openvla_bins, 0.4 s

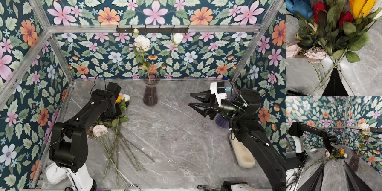R 199 19 673, -95 -23 20, 30 -73 61, 47. L -170 119 903, -8 46 89, 92 -30 24, 0. Camera 886, 0 -63 -77

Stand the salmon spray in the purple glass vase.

128 128 128 128 128 128 124 117 126 138 105 130 114 60
